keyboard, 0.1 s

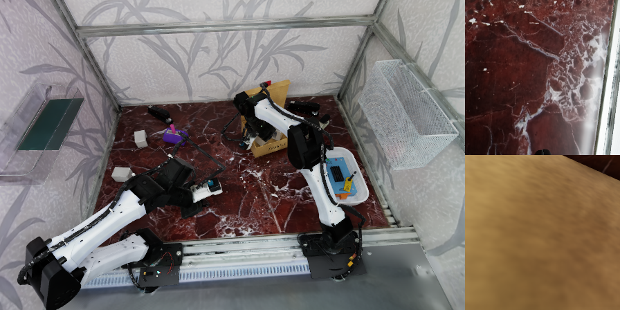R 121 807 674, 32 90 31, -69 0 72, 70. L -99 741 316, 55 82 15, 26 0 -97, 0. Camera 872, -1 82 57, 100 2 0

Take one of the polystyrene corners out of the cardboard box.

R> r1 x1
